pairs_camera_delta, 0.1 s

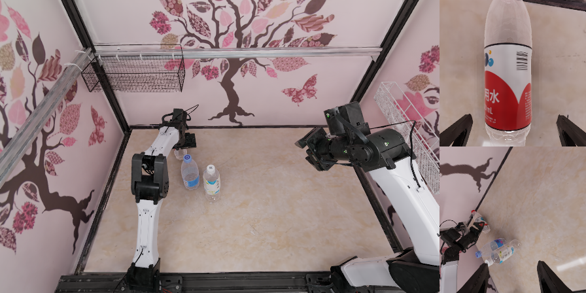R 253 11 681, -25 4 97, 60 79 12, 56. L -182 -3 1072, -7 26 96, 99 -13 11, 92. Camera 874, -1 -65 -76

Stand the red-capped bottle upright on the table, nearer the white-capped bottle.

R: position x=+0 y=+0 z=+0 grip=+1 | L: position x=-7 y=+4 z=+29 rotation rx=+0.4 ry=+0.1 rz=+0.0 grip=+1
